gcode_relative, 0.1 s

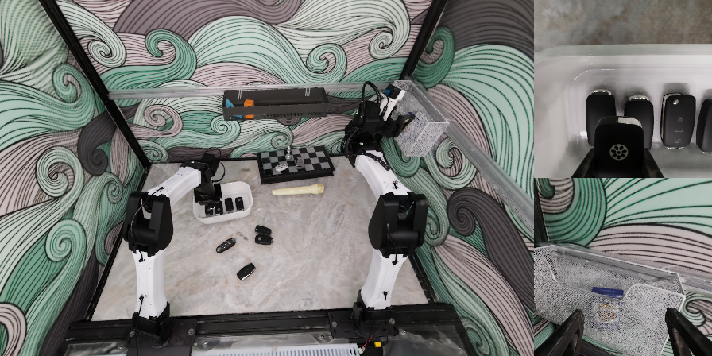R 502 -466 424, 35 -93 9, -93 -35 9, 67. L 446 197 67, 18 4 -98, 18 -98 0, 33. Camera -108 -21 856, 65 -1 -76, -4 -100 -2

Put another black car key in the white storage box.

T1 G91 G1 X0.0 Y0.0 Z0.0 A0.0 B0.0 C0.0 S67.1
T2 G91 G1 X-0.3 Y0.1 Z-1.9 A0.0 B0.0 C0.0 S22.4
